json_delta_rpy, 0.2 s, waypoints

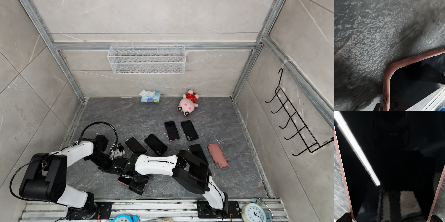R 114 63 24, -4 -2 -100, 92 -39 -3, 72. L 170 200 27, -22 -49 -84, -31 -78 54, 12. Camera -117 -57 888, 64 -1 -77, -1 -100 0

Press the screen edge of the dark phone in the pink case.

{"right": {"position": {"x": -4.5, "y": -15.7, "z": -26.1}, "rotation": {"roll": -4.7, "pitch": 0.8, "yaw": -0.1}, "grip": 0.78}, "left": {"position": {"x": 3.6, "y": -6.6, "z": -4.0}, "rotation": {"roll": -0.1, "pitch": -0.4, "yaw": -0.3}, "grip": 0.12}}
